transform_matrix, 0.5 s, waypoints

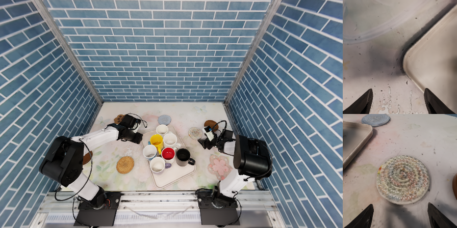R 360 -292 31, 62 55 -56, 65 -76 -2, 73. L 349 174 57, 33 -11 -94, -33 -94 -1, 73. Camera -56 -60 801, 64 -1 -77, -1 -100 1
right matrix: 0.435 0.650 0.624 0.360 0.347 -0.760 0.550 -0.292 0.831 -0.023 -0.556 0.031; gripper: 0.073
left matrix: 0.881 -0.335 0.335 0.349 -0.318 -0.942 -0.105 0.174 0.350 -0.014 -0.936 0.057; gripper: 0.073

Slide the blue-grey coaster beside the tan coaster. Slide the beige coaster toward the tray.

right matrix: 0.435 0.650 0.624 0.360 0.347 -0.760 0.550 -0.292 0.831 -0.022 -0.556 0.031
left matrix: 0.482 -0.758 0.439 0.534 -0.545 -0.652 -0.528 0.033 0.686 0.016 -0.727 0.070
